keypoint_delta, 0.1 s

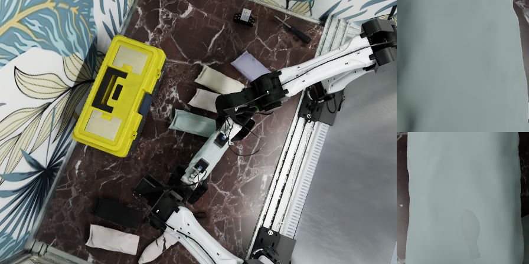R 86 812 87, -33 83 -44, -80 1 61, 52. L -9 828 -41, 40 80 45, 79 -4 -62, 64. Camera 909, 0 99 11, 100 0 0

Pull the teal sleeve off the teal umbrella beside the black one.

R502499502468501525533500476 L494492495462504530525498479
